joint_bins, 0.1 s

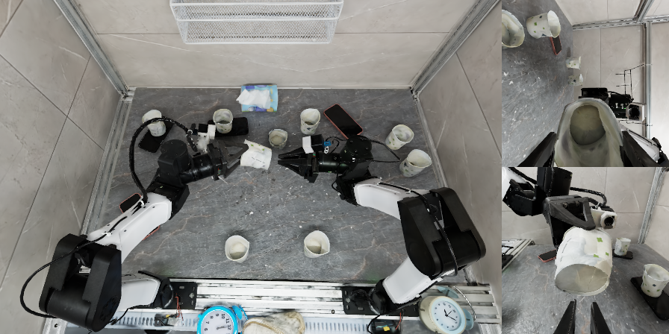R joints 18 106 48 57 -69 0, 345 -32 191, 6 100 0, 100 -6 -2, 11. L joints -16 85 41 30 48 -74, 352 81 209, 43 -89 -16, 0 -18 98, 58. Camera 23 36 842, 42 3 -91, 2 -100 -2

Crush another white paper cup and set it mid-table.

130 128 126 129 130 128 30 127 128 128 129 127 128 144
